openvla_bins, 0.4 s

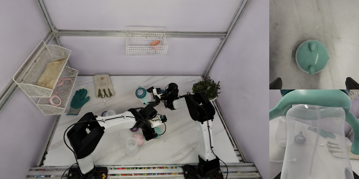R 68 52 934, -100 7 -7, -9 -92 37, 78. L 103 241 840, 44 49 75, 25 74 -63, 88. Camera 870, 2 -65 -76

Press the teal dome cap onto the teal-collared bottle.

128 128 128 128 128 128 104 128 128 128 128 128 128 239
